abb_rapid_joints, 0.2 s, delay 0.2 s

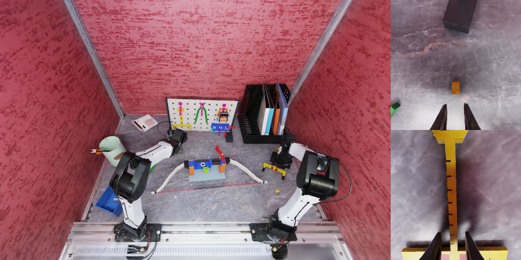R joints -19 106 64 -40 1 9, 334 -424 14, 14 -7 -99, -47 -88 0, 28. L joints -25 106 69 -30 -18 -35, 399 177 56, 47 12 -88, 24 -97 -1, 23. Camera -111 64 879, 63 -2 -77, -1 -100 2
T_ROB_R: MoveAbsJ [-18.6,106.0,64.5,-39.5,0.9,9.5], vmax, fine, tool0;
T_ROB_R: g_MoveTo 27.8;
T_ROB_L: MoveAbsJ [-24.7,106.1,69.1,-30.2,-17.6,-35.4], vmax, fine, tool0;
T_ROB_L: g_MoveTo 22.6;

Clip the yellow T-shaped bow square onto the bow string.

T_ROB_R: MoveAbsJ [-18.6,105.8,64.3,-39.5,0.9,9.4], vmax, fine, tool0;
T_ROB_R: g_MoveTo 0.0;
T_ROB_L: g_MoveTo 21.9;
